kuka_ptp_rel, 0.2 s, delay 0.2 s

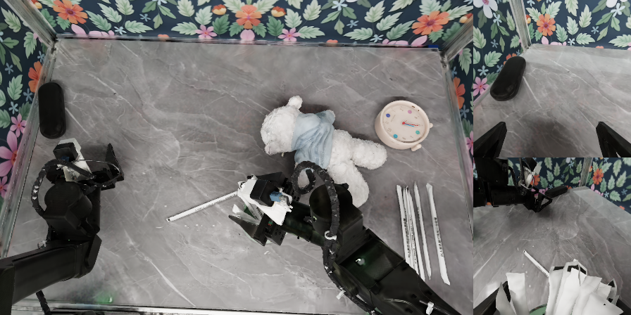R joints 38 76 38 13 -27 -11, 263 -8 180, 36 85 -39, 92 -39 -1, 81. L joints 1 94 16 61 -15 -1, 374 354 90, 92 26 -29, 25 -97 -6, 96. Camera 156 0 762, 31 2 -95, 4 -100 -1

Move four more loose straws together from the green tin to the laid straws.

R: PTP_REL {A1 0.29, A2 0.02, A3 0.21, A4 0.09, A5 0.23, A6 0.20}
R: GRIP(70.5)
